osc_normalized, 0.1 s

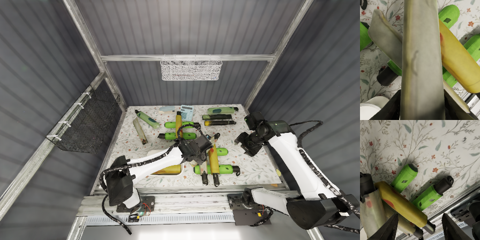R 224 -276 201, 16 6 -99, -76 -63 -16, 57. L 218 -58 141, 31 -38 -87, -70 -71 7, 47. Camera -53 57 795, 63 -1 -77, -2 -100 -1

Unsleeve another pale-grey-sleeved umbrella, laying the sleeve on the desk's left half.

[-0.033, 0.013, 0.011, 0.018, -0.010, -0.064, -0.28, -0.075, -0.013, -0.002, 0.009, -0.006, -0.092, 0.90]
